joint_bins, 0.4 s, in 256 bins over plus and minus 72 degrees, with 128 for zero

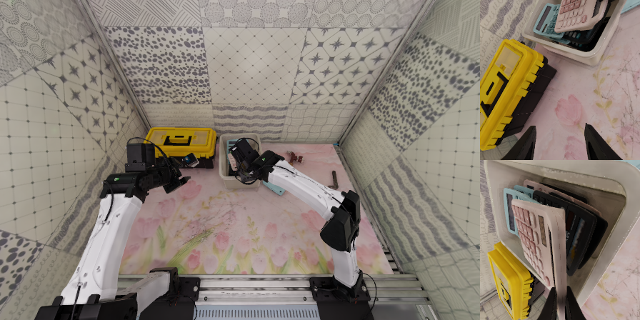R joints 47 119 117 -52 20 114, 405 46 200, 60 17 -78, -74 -23 -63, 10. L joints 3 70 76 -53 19 60, 326 264 274, 64 -32 -70, -74 -50 -45, 50. Camera -44 60 799, 63 0 -77, 0 -100 0

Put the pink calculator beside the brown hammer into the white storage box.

128 128 129 127 128 128 139 128 128 128 128 128 128 137
